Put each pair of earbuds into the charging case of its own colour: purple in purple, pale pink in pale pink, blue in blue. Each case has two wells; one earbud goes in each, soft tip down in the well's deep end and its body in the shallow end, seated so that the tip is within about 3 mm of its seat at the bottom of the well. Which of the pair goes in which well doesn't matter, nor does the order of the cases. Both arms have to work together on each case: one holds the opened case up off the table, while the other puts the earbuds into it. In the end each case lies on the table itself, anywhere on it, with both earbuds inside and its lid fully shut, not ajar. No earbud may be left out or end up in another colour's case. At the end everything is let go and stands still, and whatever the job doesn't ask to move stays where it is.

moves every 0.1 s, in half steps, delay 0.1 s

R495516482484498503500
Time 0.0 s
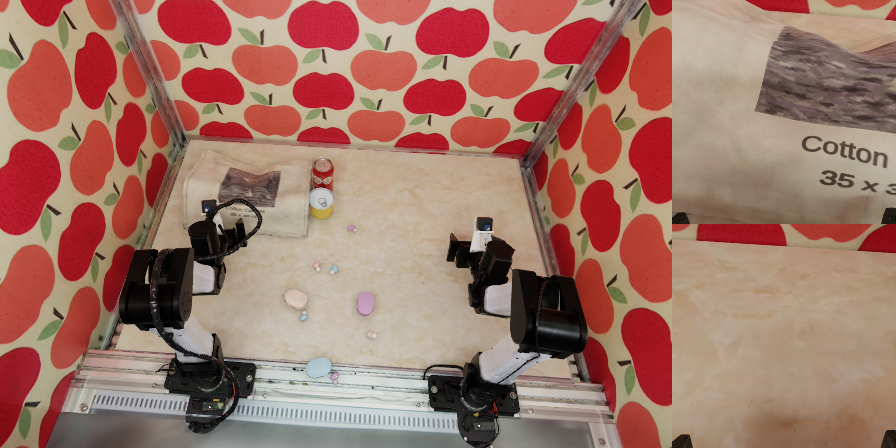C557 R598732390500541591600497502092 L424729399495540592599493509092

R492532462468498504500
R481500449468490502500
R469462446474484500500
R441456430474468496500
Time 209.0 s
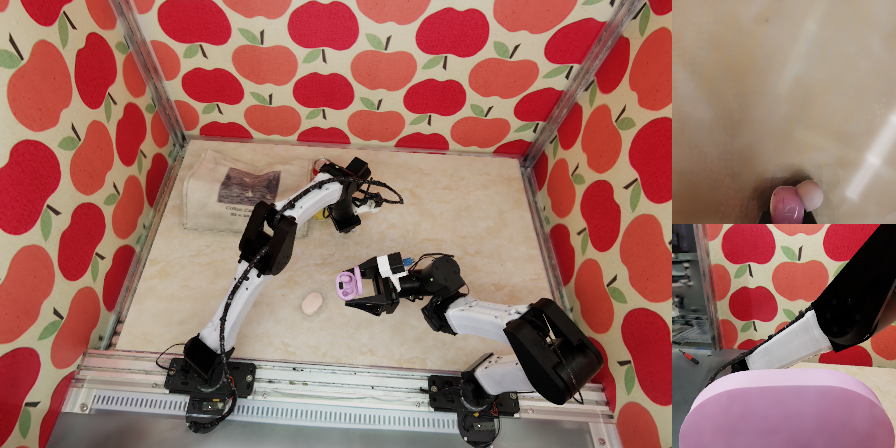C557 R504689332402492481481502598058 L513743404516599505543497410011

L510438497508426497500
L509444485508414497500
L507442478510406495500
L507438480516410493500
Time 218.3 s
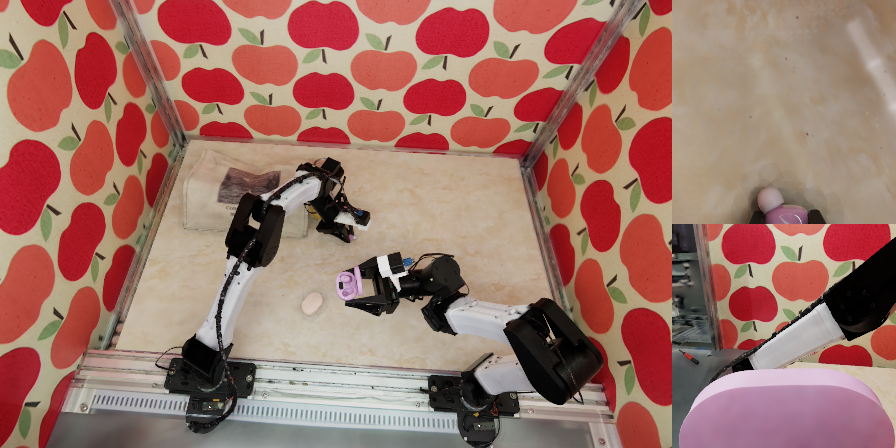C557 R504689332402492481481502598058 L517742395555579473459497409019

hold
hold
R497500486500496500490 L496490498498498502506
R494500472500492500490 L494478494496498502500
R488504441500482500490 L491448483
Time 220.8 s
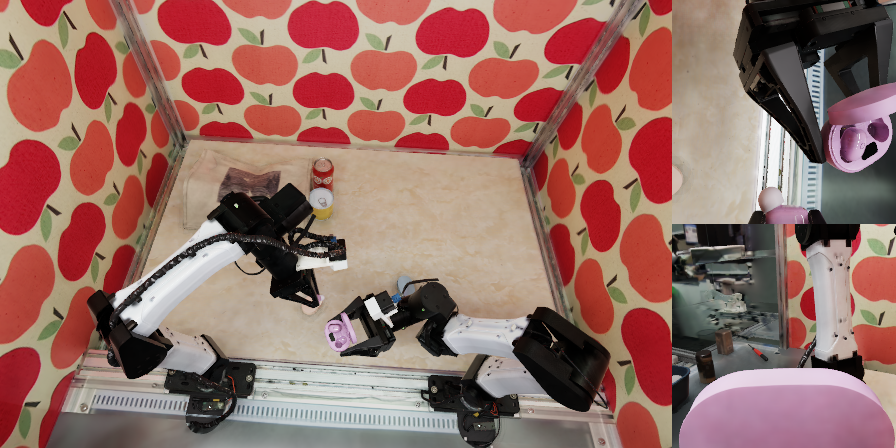C557 R499690306411492456456502590058 L495681324555576467511454412019

L515454453411410524500
L515456451410412528500
L517456453408414528500
L519456457408418532500
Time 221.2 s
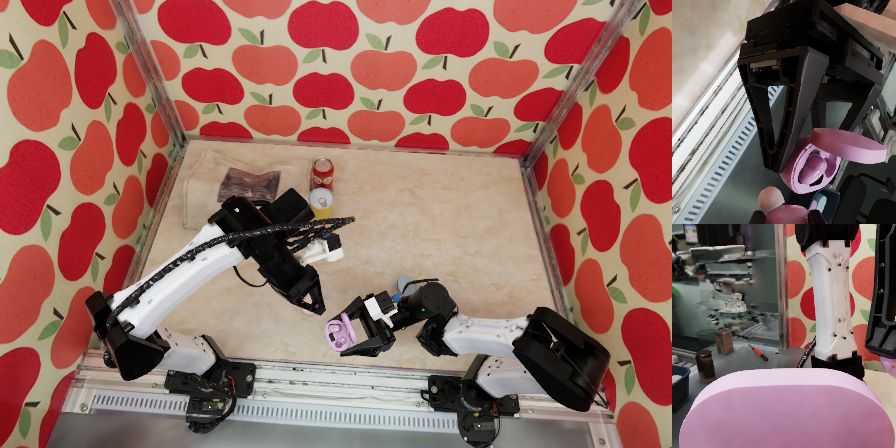C557 R499690306411492456456502590058 L495680318558571460555430455019

L517454459408420534500
L517454459408424536500
L517456459408426538500
L513460459418438535500
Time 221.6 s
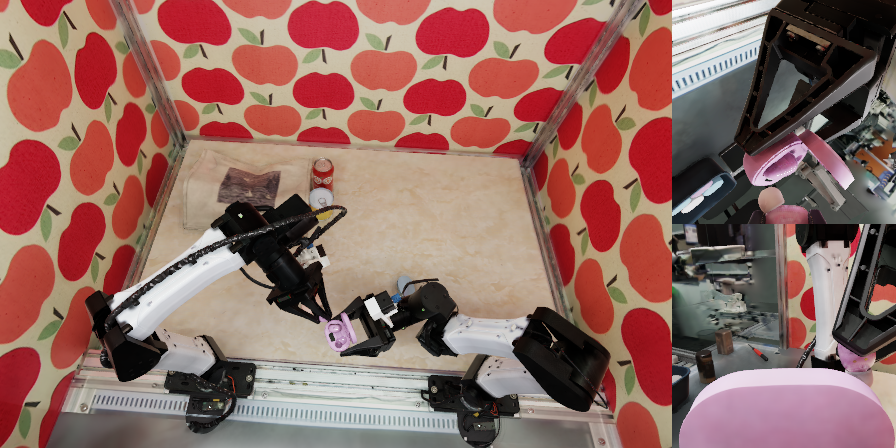C557 R499690306411492456456502590058 L497679311560565453578439515019

L512460461428448531500
L506464468447464521500
L502466474463474512500
L501468480480486501500
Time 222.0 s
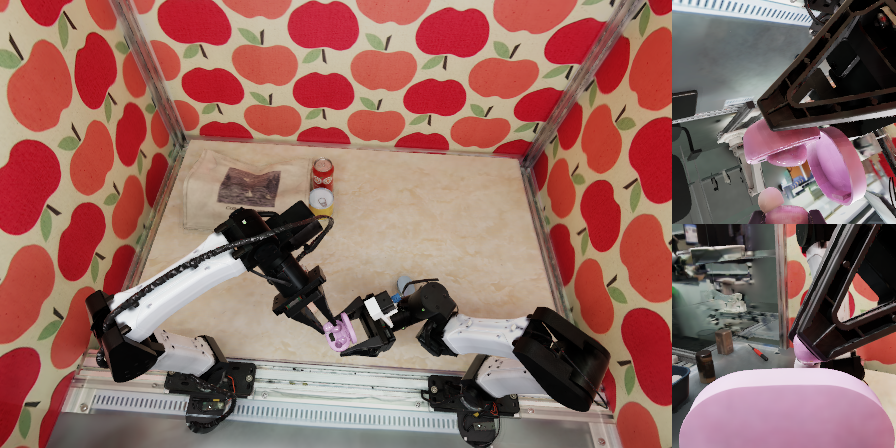C557 R499690306411492456456503590058 L498677306560560447579468553019

L499470484492494495500
L497470486499498488500
L495470488501500486500
L495472488503502486500
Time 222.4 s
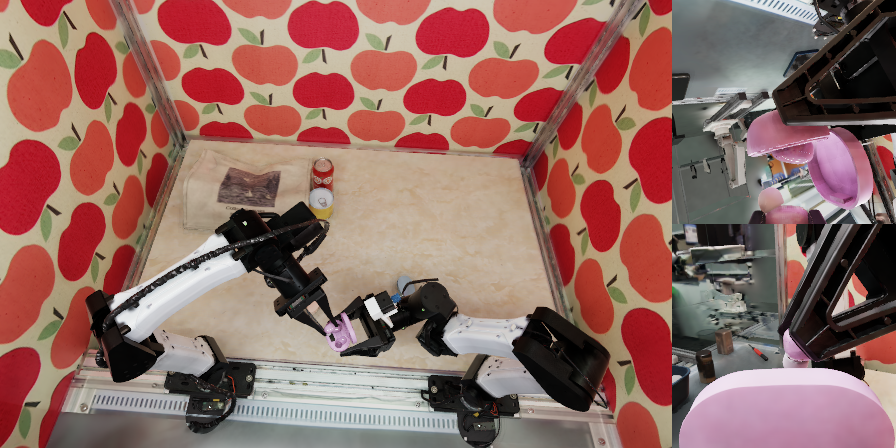C557 R499691306411492456456503590058 L499677305560559446577476559019

L495472488503504486500
L495476490503504488500
L500482494503502492500
L500488498504502494500
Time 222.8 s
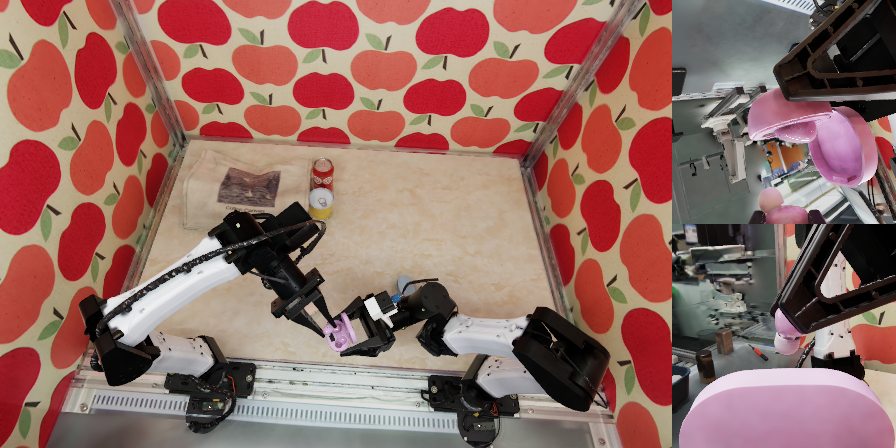C557 R499691306411492456456503590058 L498674303562557446576473559019

L502492500
L502494500
L502496502
hold
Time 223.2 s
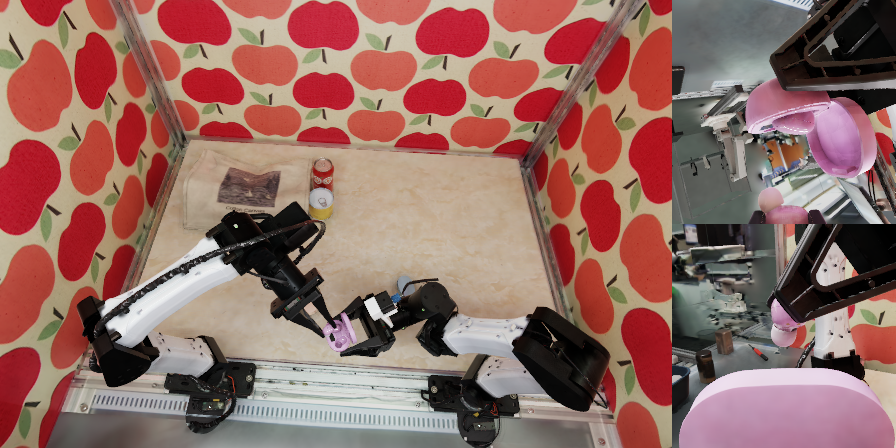C557 R499691306411492456456503590058 L498674303563556446576472559019

hold
hold
hold
hold
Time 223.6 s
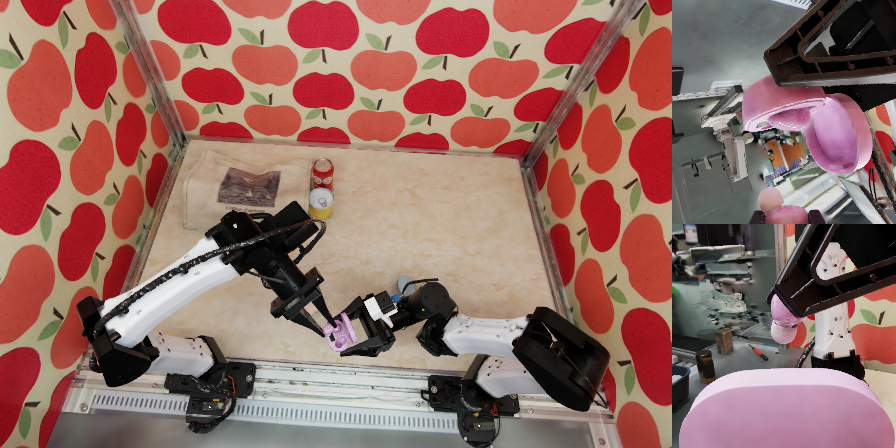C557 R499691306411492456456503590058 L498673303563556446576470558019

L504508496
L507514492
L515528485498500502500
L521544483494500506500
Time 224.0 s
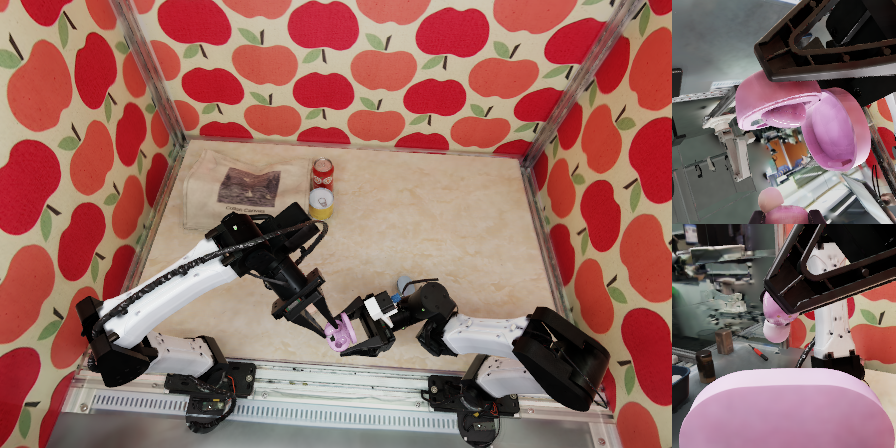C557 R499691306411492456456503590058 L499673302563555446576468556019

L523550490494498506500
L524548502496496506500
L519538509498494504500
L515530509500494504500
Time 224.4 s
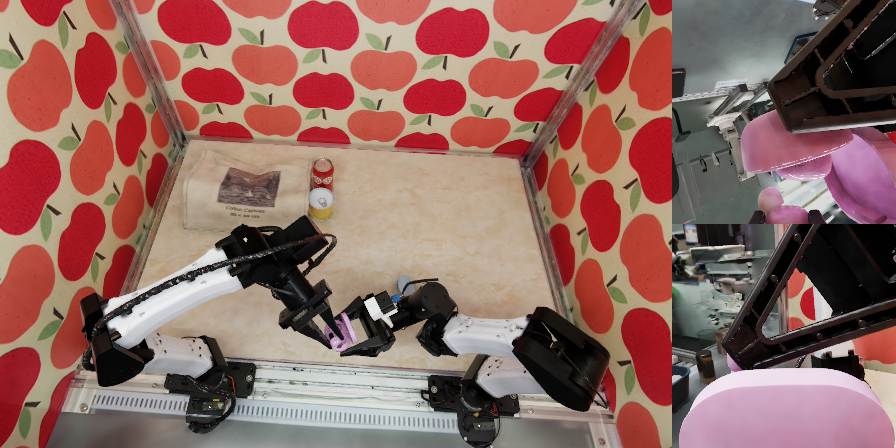C557 R499691306411492456456503590058 L502678300562554443577469555019

L510526507500494506500
L506522506501494508500
L502522506499494508500
L500522506499494508500
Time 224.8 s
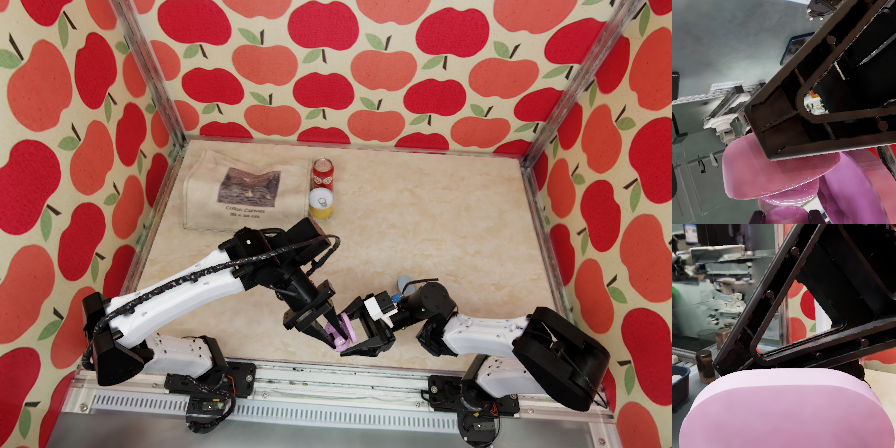C557 R499691306411492456456503590058 L503679300563553444577468556019

L498522506499496510500
L498520506499496508500
L498518506501496508500
L498516504499496508500
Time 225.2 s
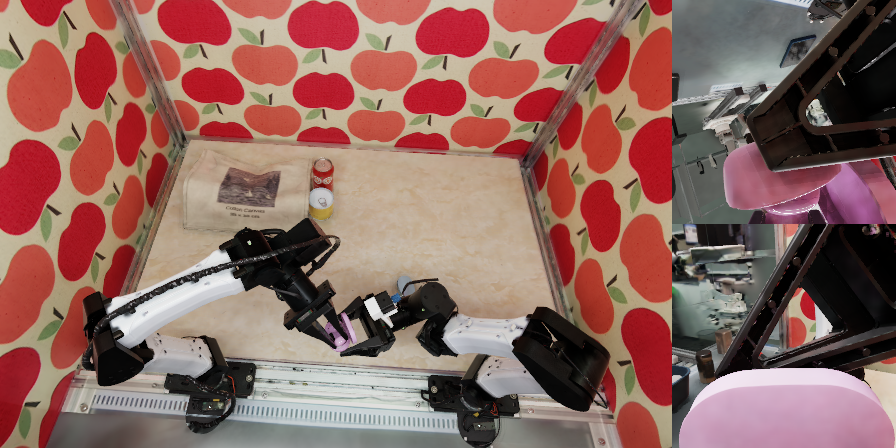C557 R499691306411492456456503590058 L503680300563554444577469556019

L500510504
L500504502
hold
hold
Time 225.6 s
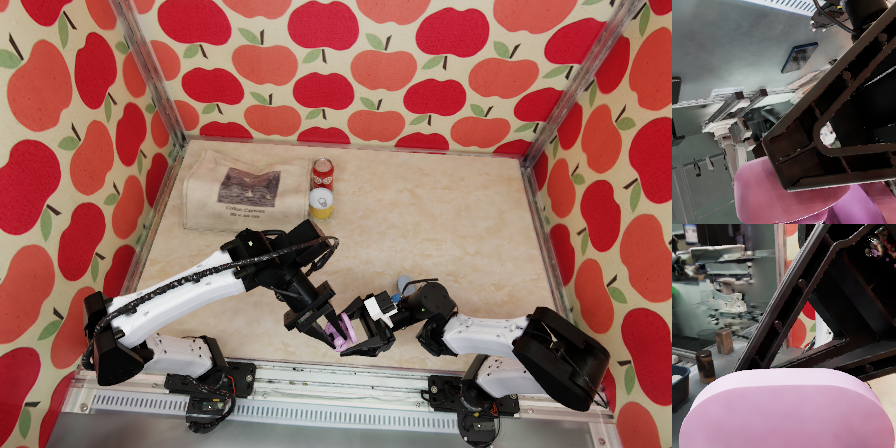C557 R499691306411492456456503590058 L503682300562556445577471557019

hold
L500502500500500500514
L500502500500500500508
hold
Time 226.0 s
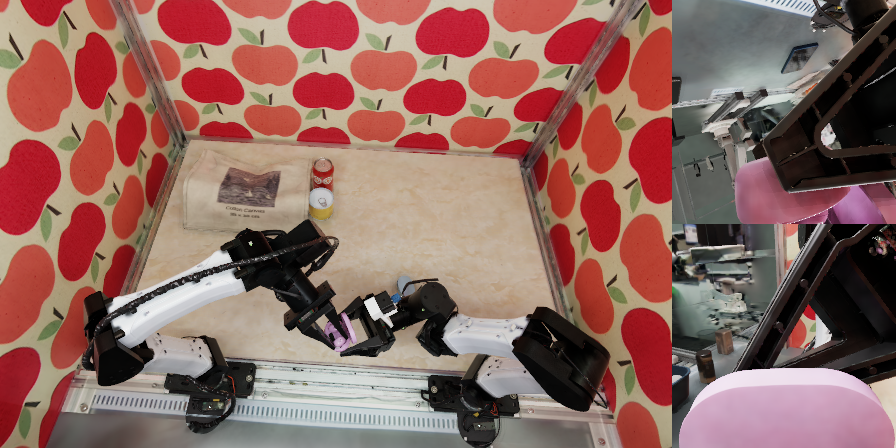C557 R499691306411492456456503590058 L503682300562556445577471557027

hold
hold
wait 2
R490506529496526498490 L488498499502502504500
R482510557492552497490 L474498496504506508500
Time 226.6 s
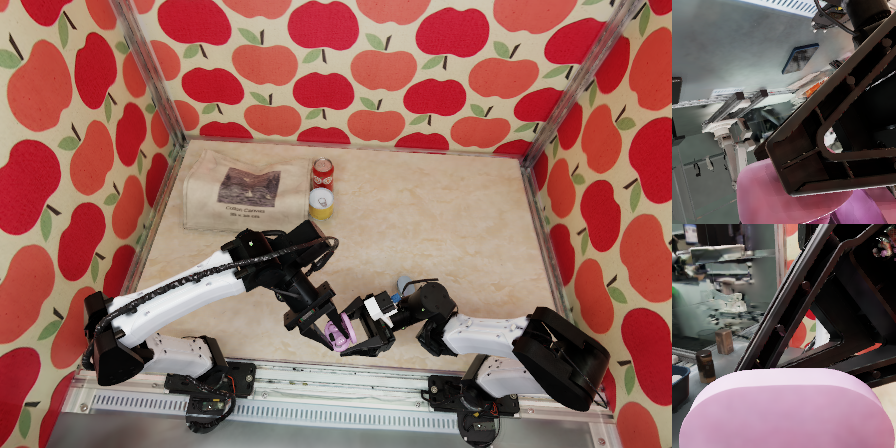C557 R499691306410492457456503590058 L503682300562556445577472558028

R486516563492574495490 L469486510524510504500
R494512563496586496490 L470472526546514497500
R505508554502590494490 L476466538575522487500
R512506557505594492490 L478476539597532486500
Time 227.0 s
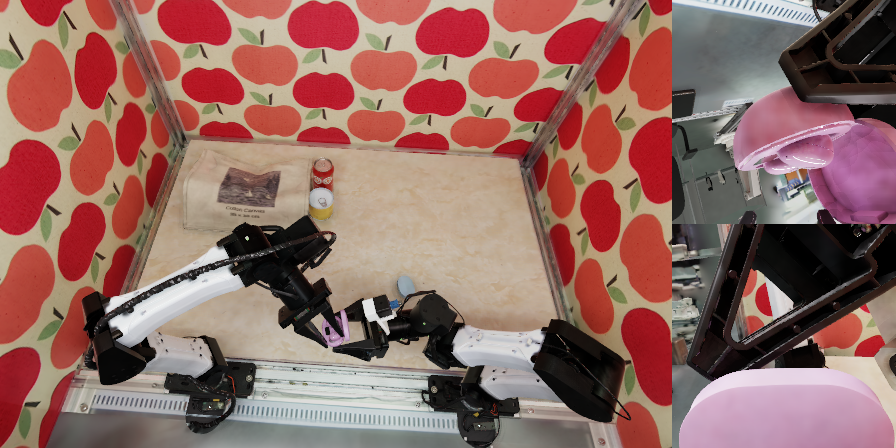C557 R498694310402493482482509598058 L500680302560563450579465551028

R518500561509594489490 L482486537613540485500
R524500563511596487490 L484486535623544482500
R526500558513594483490 L484480537629544478500
R527490552515592481490 L487468541633542474500
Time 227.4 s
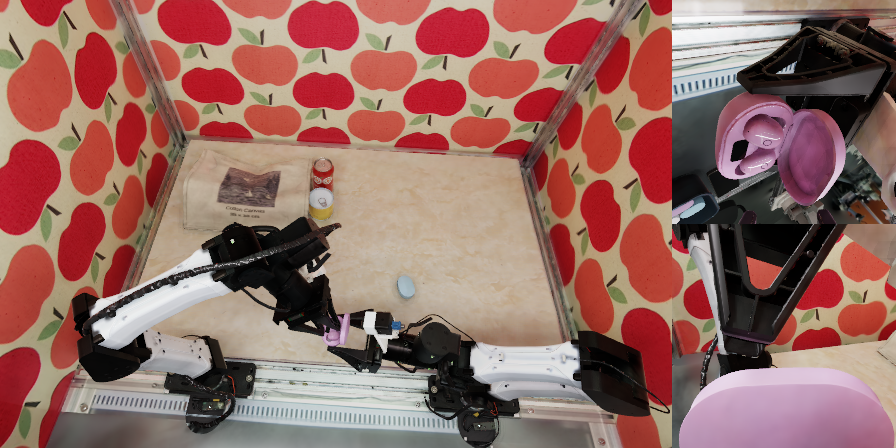C557 R499694312402498517517505598058 L499678307557578474582444511028

R519472539517580485490 L488468531620538472536
R508458528517570489490 L487476519609536473536
R503462518513554491490 L491488513581526479520
R503468514512540495490 L495488512561520482500
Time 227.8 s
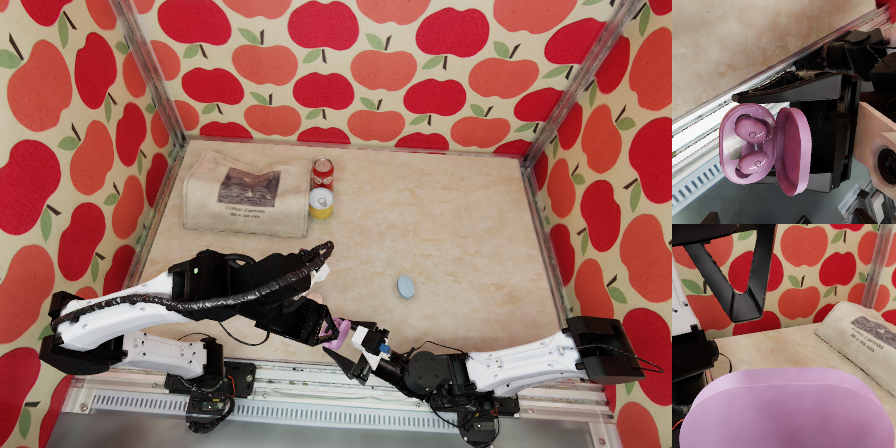C557 R500695312411506546545494589058 L496676307563577501571442460062

R507468518508528501490 L503482518539508485500
R507470516504518504490 L507482518525504488500
R505466514503512508490 L509480515515500489500
R501464508501508510490 L507482512511502491500
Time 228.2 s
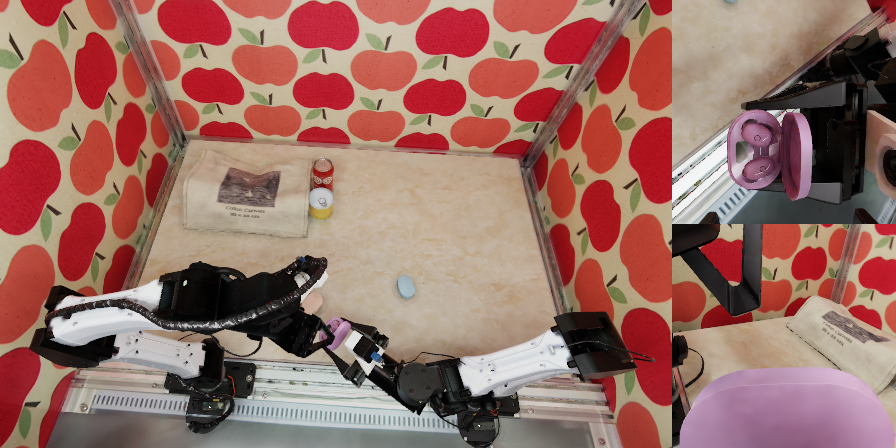C557 R501695314418509556555487583058 L495676307566574509566448447063

R498464504501506510490 L506484508509502491500
R496464502499504510490 L506484508509502491500
R496470502499502510490 L504484506508500494500
R498482502500502506490 L502488504504500496500
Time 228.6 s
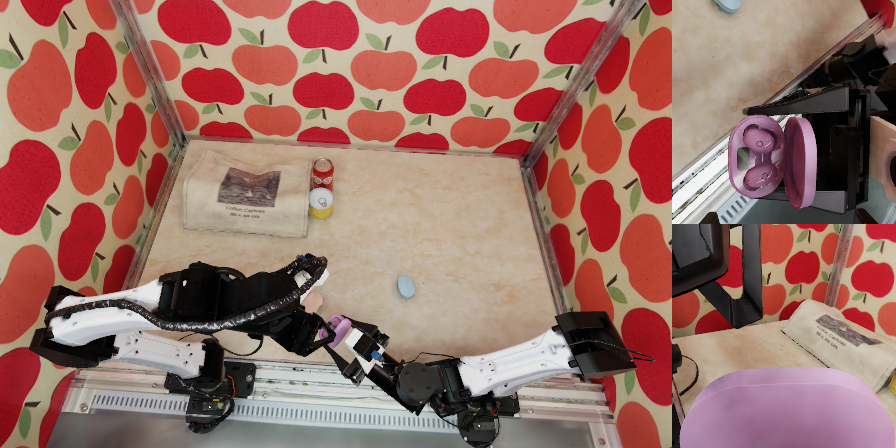C557 R501692314419507558557488581058 L496675308568573512565448445063

R502492502 L502494500
R502494502 L502494500
R500494500 L500494500
R500496500 L500496500
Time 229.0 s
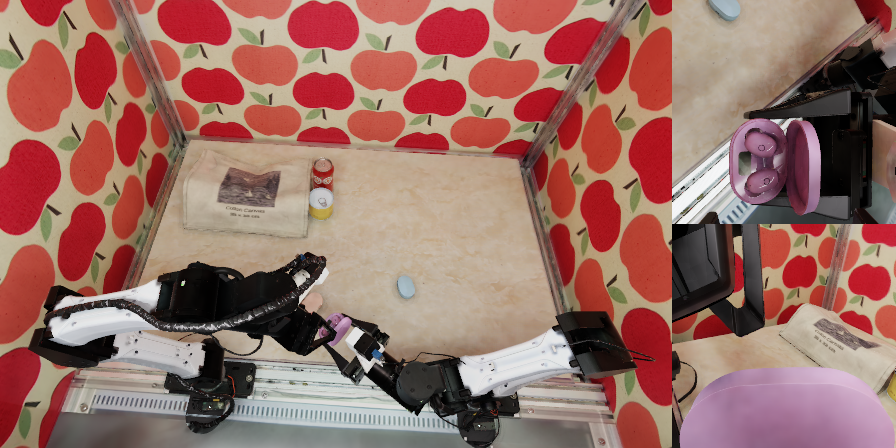C557 R501691314419506559558488581058 L496674309568572513565448444063

L500496498
L500496498
L500496500
L500496500
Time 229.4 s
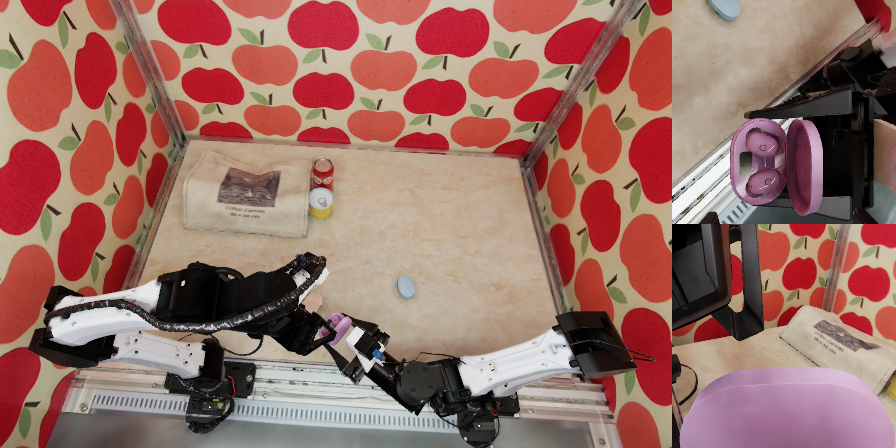C557 R501691314419505559558489581058 L496674309568572513565448444063

hold
hold
hold
hold
L505500510495510514460
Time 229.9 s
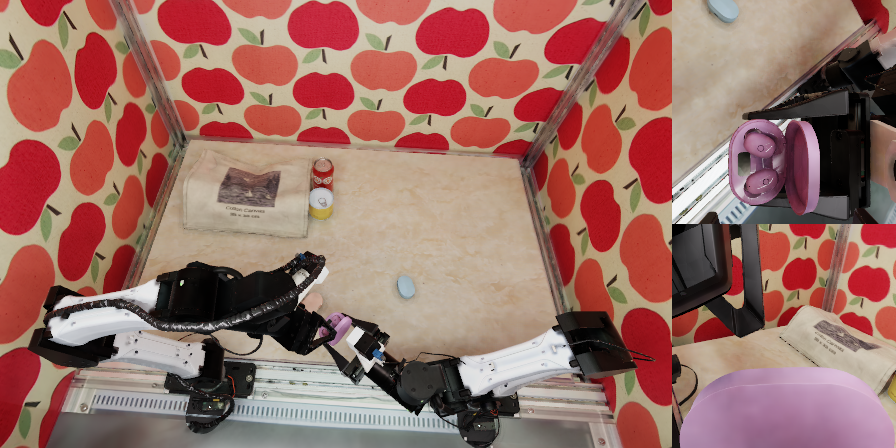C557 R501691314419505559558489581058 L496674309569571513564448444063

L509502521490518529460
L512504531482526535461
L510518525472534540481
L496528502476532534491
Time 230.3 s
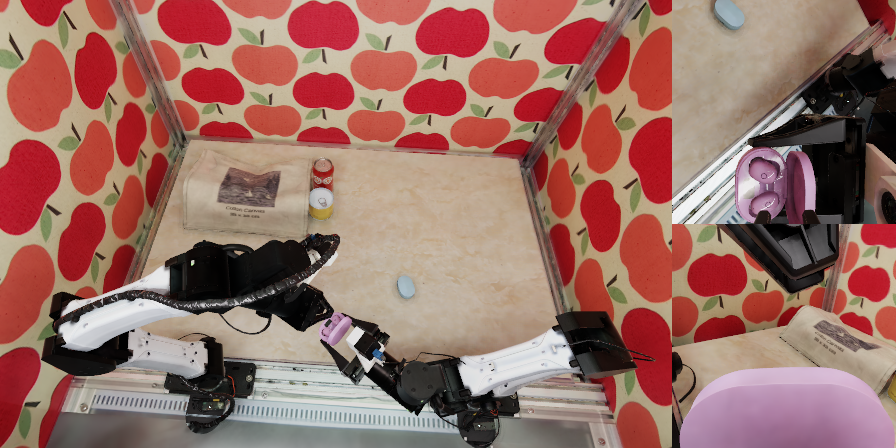C557 R501691314419505559558489581058 L499670316563577509567451445009

L485520481481526521500
L486522467489520511500
L496528472492514506500
L511540477494510504500
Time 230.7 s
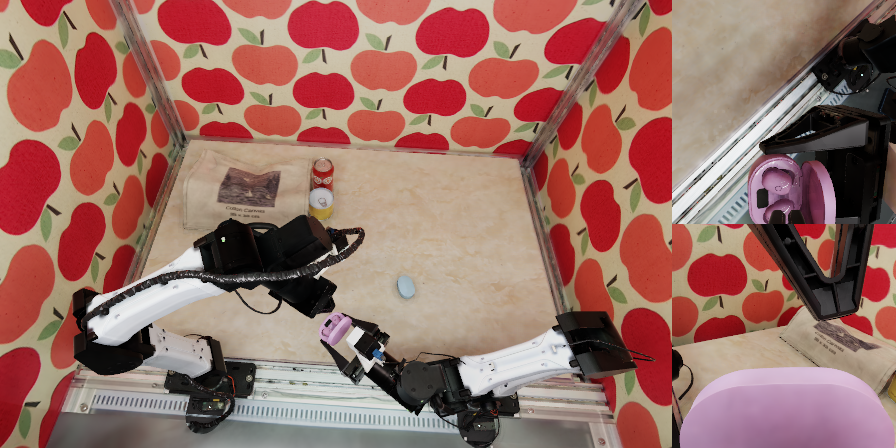C557 R501691314419505559558489581058 L500673317555583498567454442001

L517550479494506504500
L519544483496504502500
L517534487
L513526491
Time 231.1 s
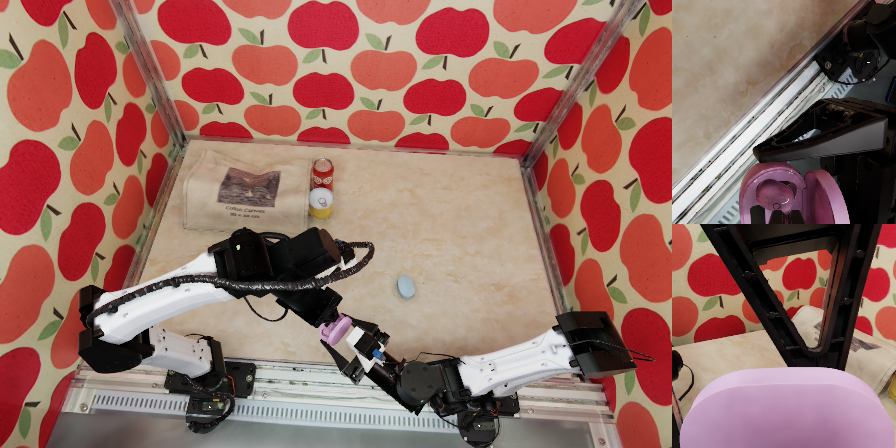C557 R501691314419505559558489581058 L502679315553585494566455440001

L510526493
L504522496
L498518500
L494514500
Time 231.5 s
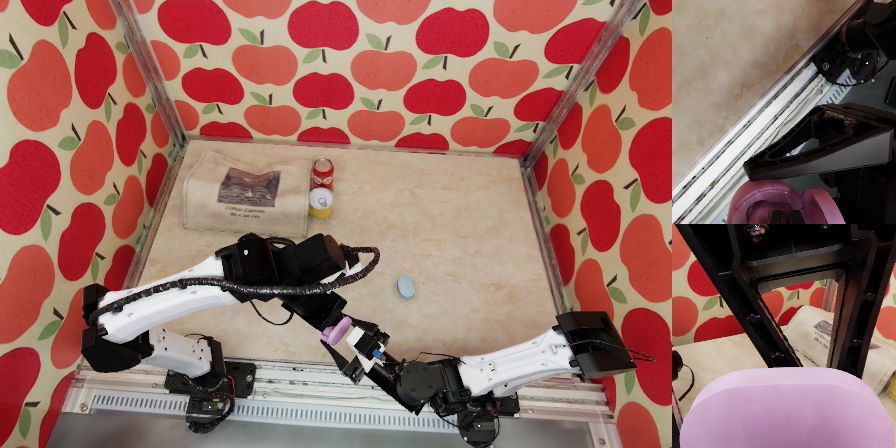C557 R501691314419505559558489581058 L504682314554584494565454440001

L492516503
L488506501
L486496501
L482486501
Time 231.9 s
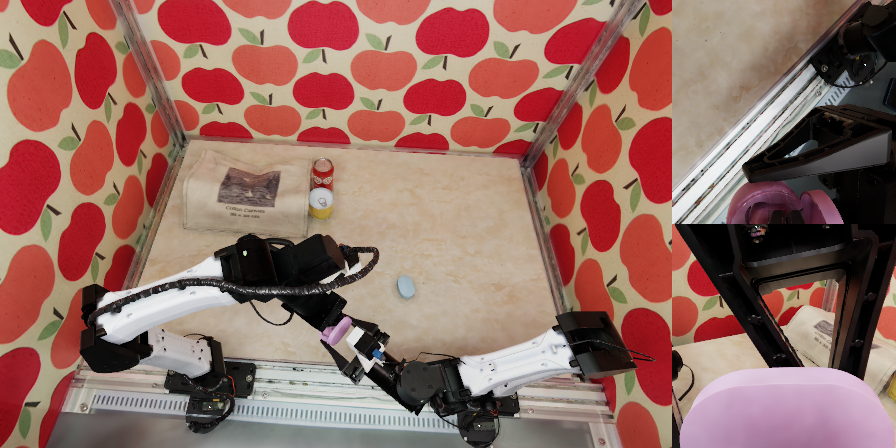C557 R501691314419505559558489581058 L504681314555584494565453440001

L480476501
L476476500
L472482498498500504500
L463488482508492496540
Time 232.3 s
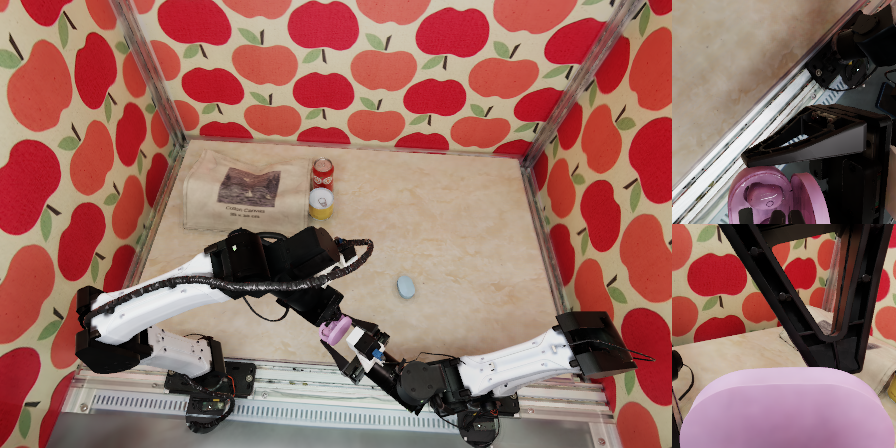C557 R501691314419505559558489581058 L503676315557582495564452440001

L454488469517482485540
L456490463518476473540
L470492474516470467523
L494502502509470477514
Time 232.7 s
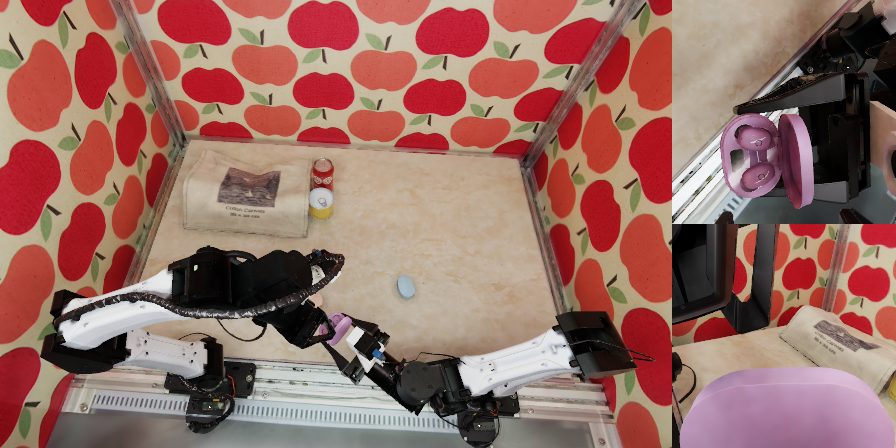C557 R501691314419505559558489581058 L496673308564576502560451438054

L511508515503474488500
L515508519502480496500
L511512515500486500500
L507516512500490502500
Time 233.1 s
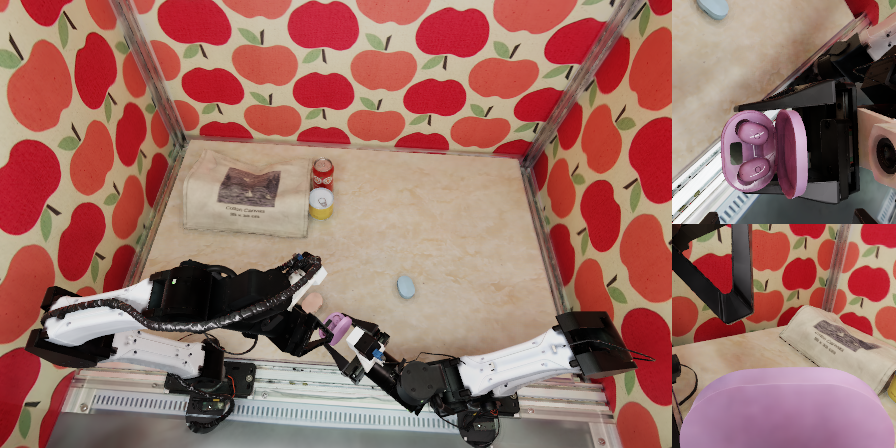C557 R501691314419505559558489581058 L495672308570570510561447442062

L506516508500494504500
L504516506
L502508504
L500504500
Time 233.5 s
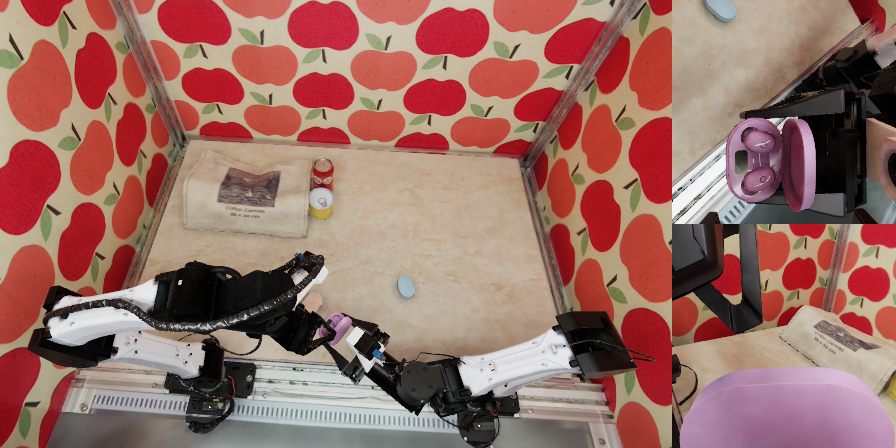C557 R501691314419505559558489581058 L496673309569571512564447444062

hold
hold
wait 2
L518508507502500494500
L535514516503500486500
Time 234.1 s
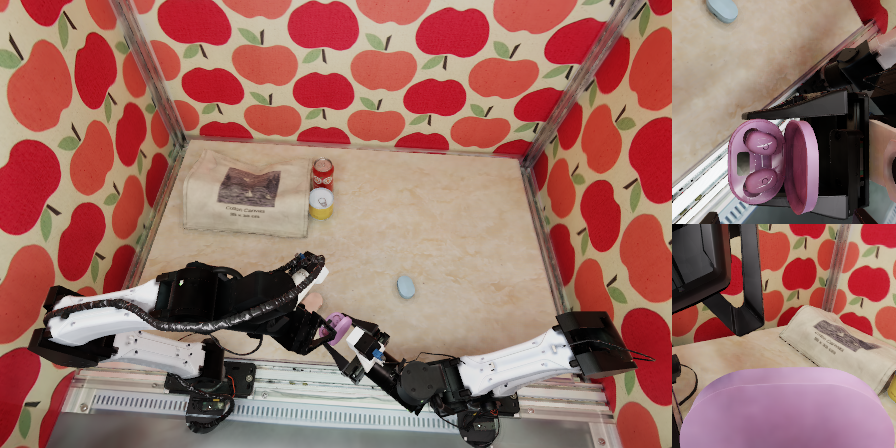C557 R501691314419505559558489581058 L496674309569571513564448444062

L537528514503502486500
L533526508503502486500
L520508501503504490500
L508496501506504494500
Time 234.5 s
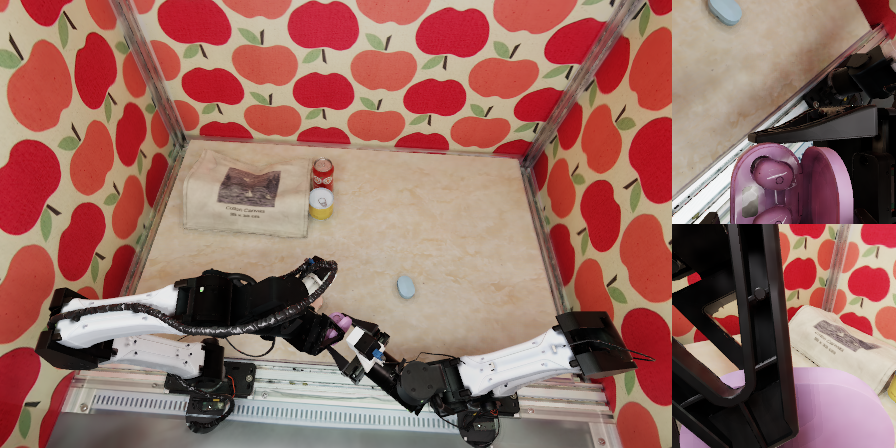C557 R501691314419505559558489581058 L500681311569570514565448445062

L487486515517502509500
L468488528528498524500
L452486539536496538500
L443490544541494543500
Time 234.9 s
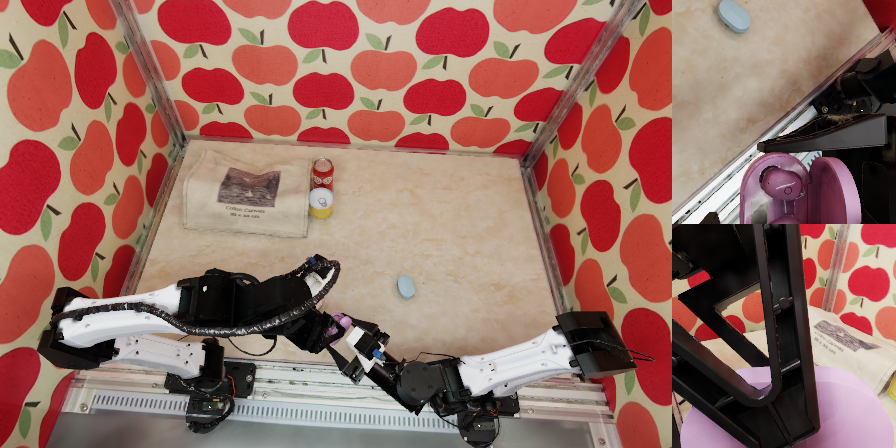C557 R501691314419505559558489581058 L499680313566572520567454442062

L446498535533496540500
L452504527526498532500
L476504506517500517496
L501500488510500503500
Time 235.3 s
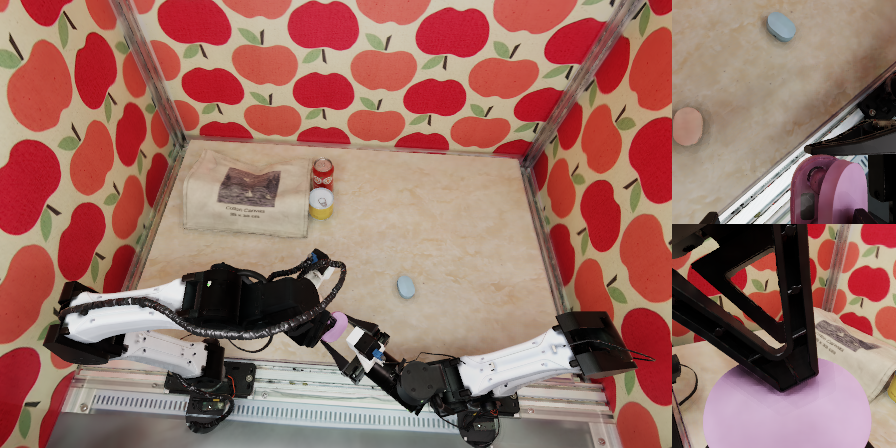C557 R501691314419505559558489581058 L495679317554578532575473439062

L520496475506500494500
L530496474501496488500
L525496484501496490500
L514498495500494494500
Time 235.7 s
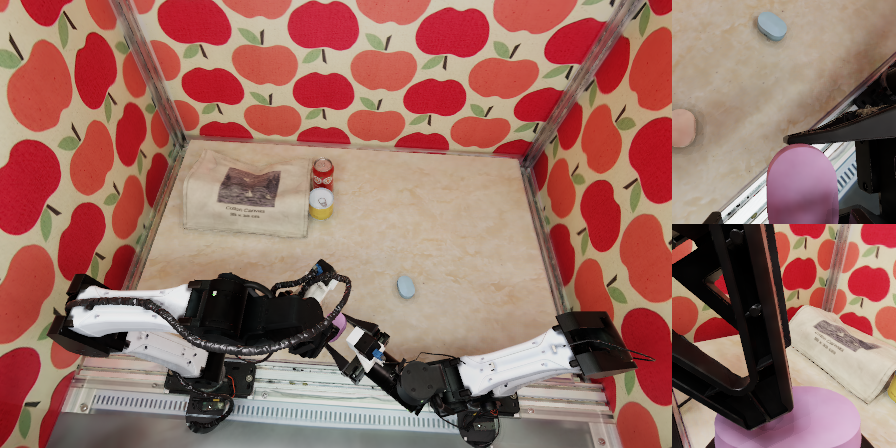C557 R501691314419505559558489581058 L498679313556576532572473437059

L506504504502494500500
L504510502502496504500
L508520501503498510500
L510530499503500514500
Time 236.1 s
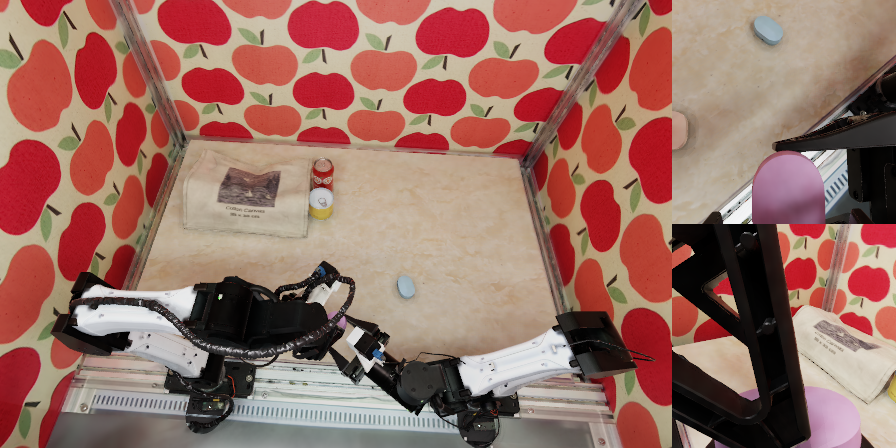C557 R501691314419505559558489581058 L499680313556576533574473438059

L510530499503500514500
L506526500503500512500
L502514500502500506500
L498508500
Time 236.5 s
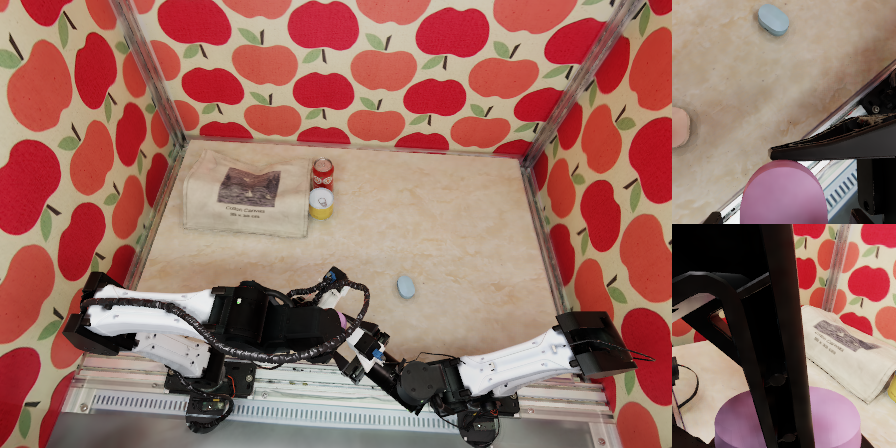C557 R501691314419505559558489581058 L501684313551579534575478438059

L496504500
L496502500
L496502500
L496500500
L496502500
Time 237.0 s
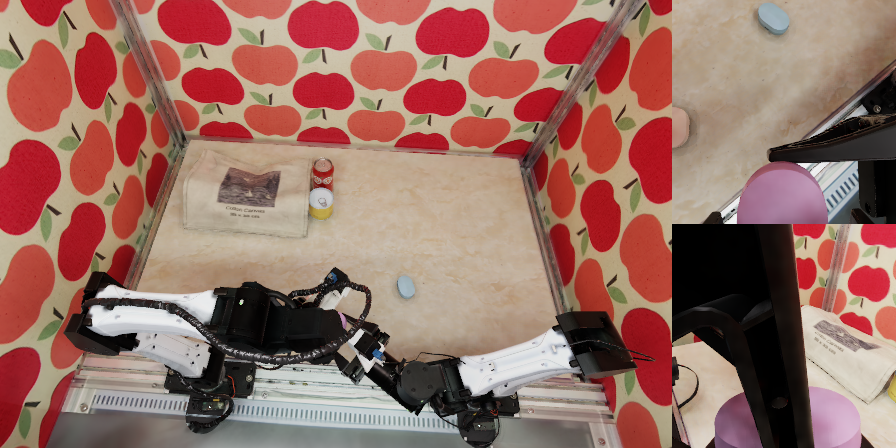C557 R501691314419505559558489581058 L501684312551579534575478438059

L496502500
L496502502
L496502500
L496502500
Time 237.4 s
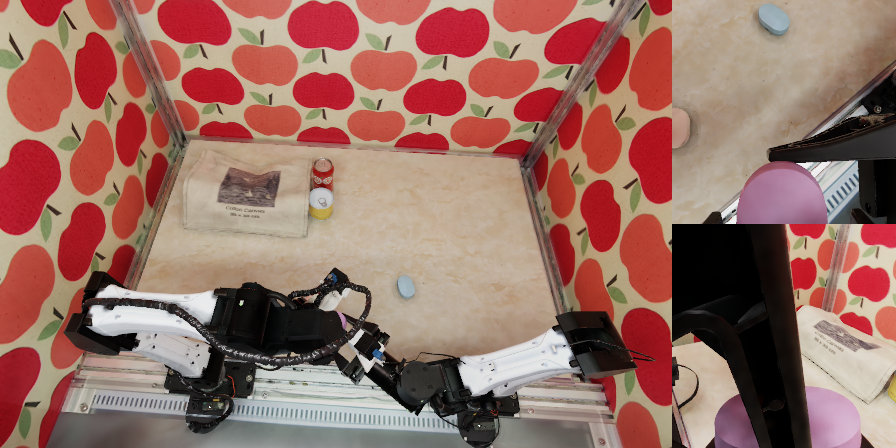C557 R501691314419505559558489581058 L501684312551579535575479438059

L496500500
hold
hold
hold
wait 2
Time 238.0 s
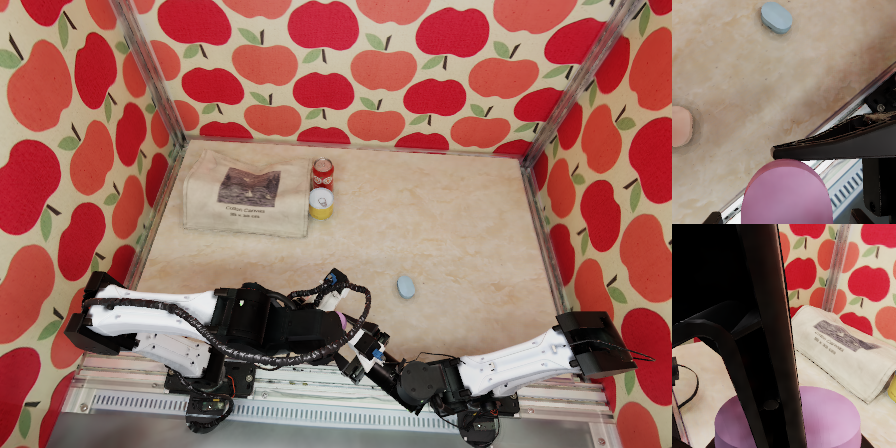C557 R501691314419505559558489581058 L501684313550579535576480438059

hold
L502498500500500500474
L502498500500500500474
L502498500500500500486
L500498502500500500493
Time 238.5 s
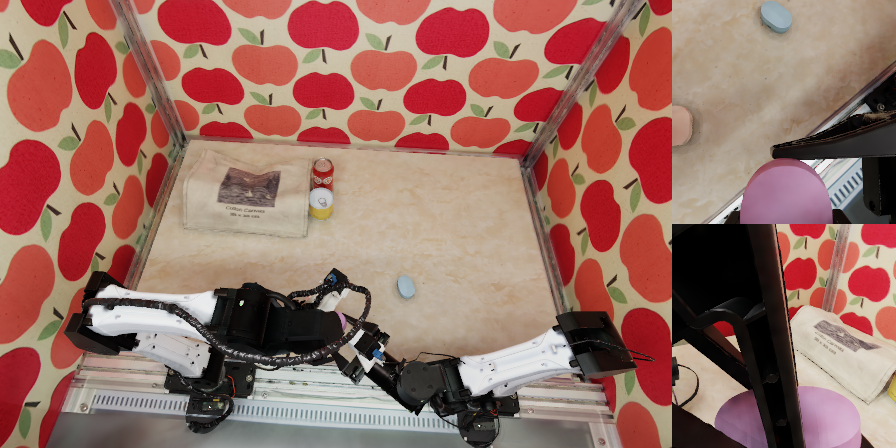C557 R501691314419505559558489581058 L501684312550579535576479438041

L500498502500500500494
L500498500500500500494
R500500500500500500521
R500500500500500500521
R500500500500500500515
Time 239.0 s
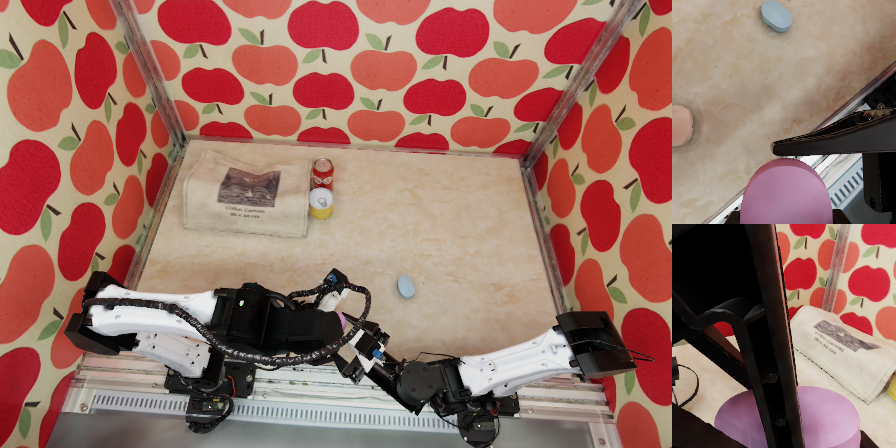C557 R501691314419505559558489581076 L500685312550580535576480438040

L504496500
L504496500
L504498500
R517500487
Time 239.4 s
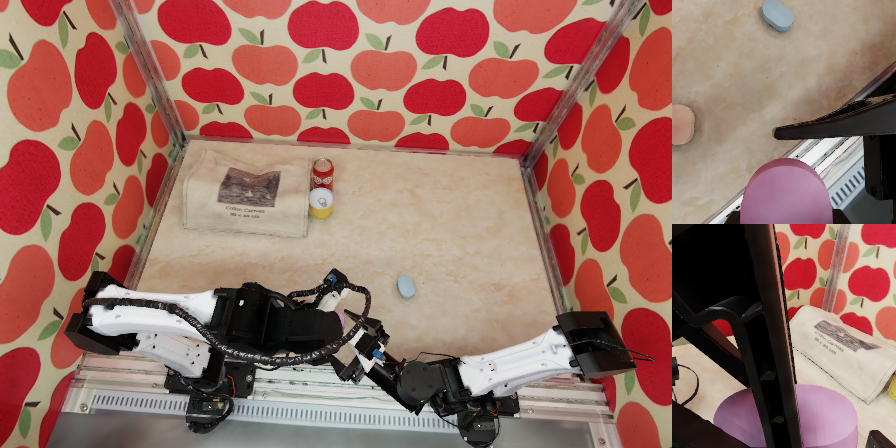C557 R501691314419505559558489581077 L500684312550580535576480438040

R532500474
R546502463
R552506465
R537512484502506494500 L499508514498490496490
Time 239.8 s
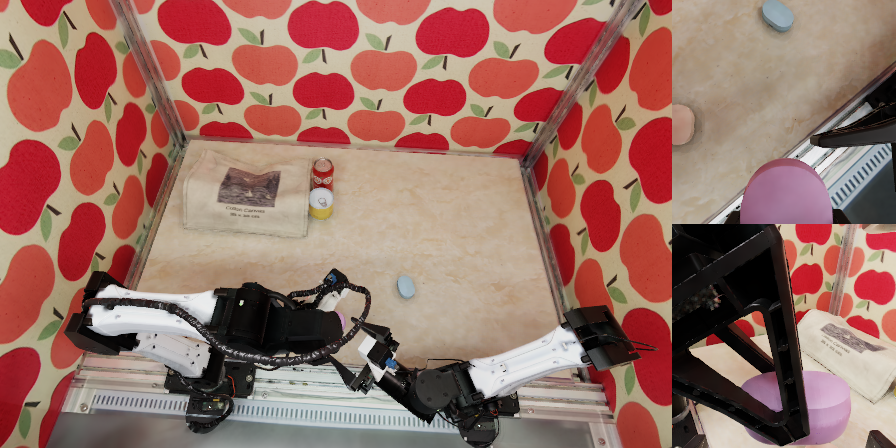C557 R505689309417502556555492583077 L500684312550580535576480438040

R522514501501508492500 L496518528496480496490
R509516509501508492500 L480546559494460500504
R504514506501506492500 L462574589494446504500
R502512504502504494500 L447592608495436508500
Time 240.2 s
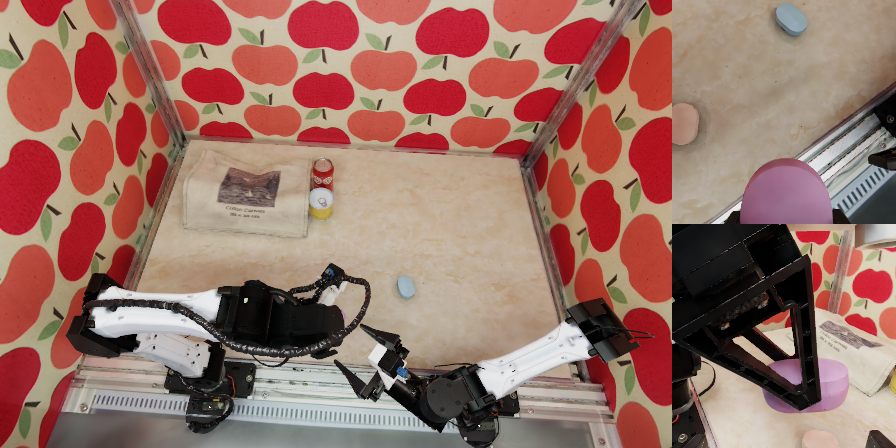C557 R509689307418503556556491582077 L499688317545580538582479447040

R502510504502504494500 L439594614494432506500
R500508502 L439592616494430504500
R500506500 L441594618494428504500
L439600618494428506500
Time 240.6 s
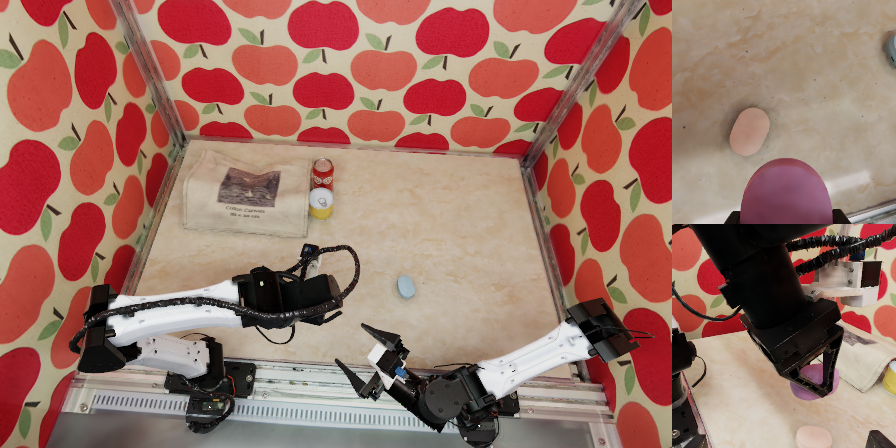C557 R509690307419504558557489581077 L488703335523584549597484481040

L439604616493428508500
L435606612493428508500
L435604612493430508500
L442600592493442508500
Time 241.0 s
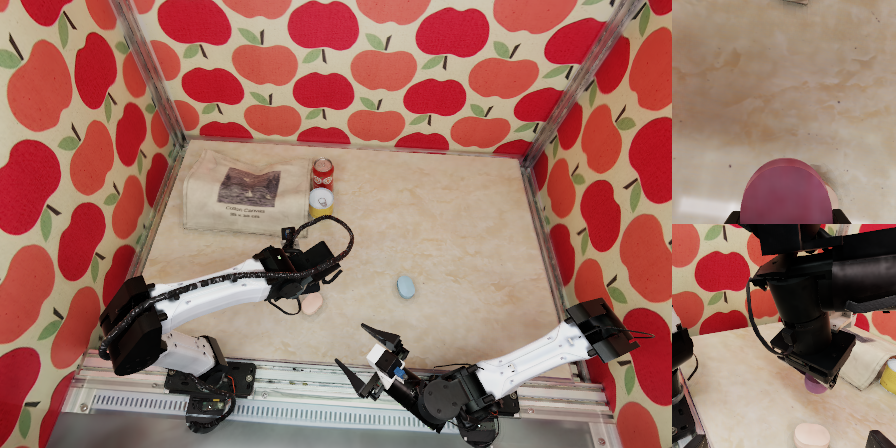C557 R509691307419505559558488581077 L478719354498587548597491521040

L448594571495454508500
L462578536496472506500
R498496500 L471568512496484504500
L478552495496492504500
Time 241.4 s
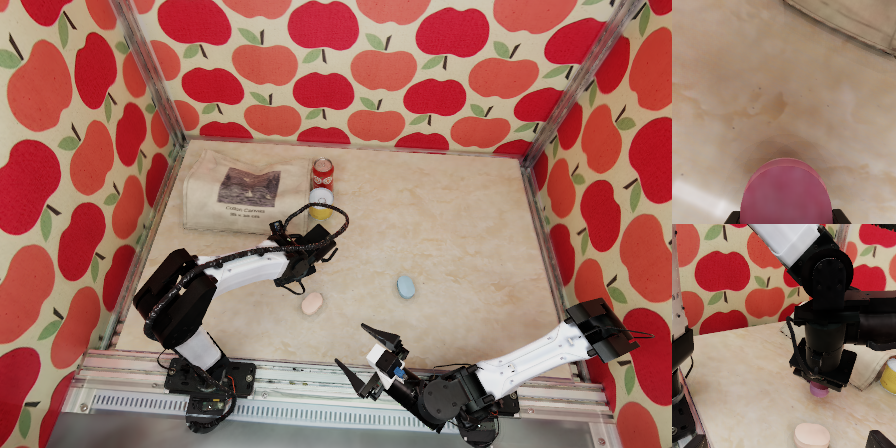C557 R509691307419505559558488581077 L471733365484589543590495543040

R498496500 L479542491496494506500
R498496500 L479532489494496506500
R500496500 L479526489494496506500
R500496498 L477520487494496506500
